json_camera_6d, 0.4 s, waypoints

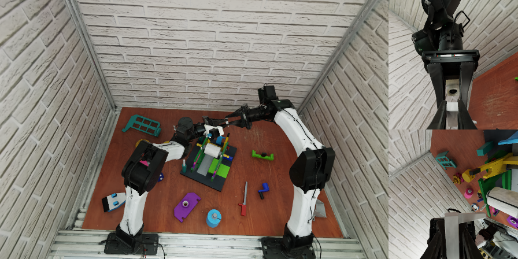R 154 -43 865, -88 17 44, 29 93 23, 28. L 134 -29 840, 95 -29 6, 27 93 26, 14. Camera 905, 4 -61 -79
{"right": {"position": [0.154, -0.043, 0.865], "rotation": [0.374, -0.332, 0.866, 0.295, 0.928, 0.228], "gripper": 0.028}, "left": {"position": [0.134, -0.029, 0.840], "rotation": [0.135, 0.228, -0.964, 0.270, 0.928, 0.257], "gripper": 0.014}}

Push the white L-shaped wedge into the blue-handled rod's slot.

{"right": {"position": [0.155, -0.048, 0.858], "rotation": [0.368, -0.355, 0.860, 0.291, 0.922, 0.256], "gripper": 0.029}, "left": {"position": [0.133, -0.033, 0.834], "rotation": [0.119, 0.238, -0.964, 0.281, 0.923, 0.263], "gripper": 0.000}}
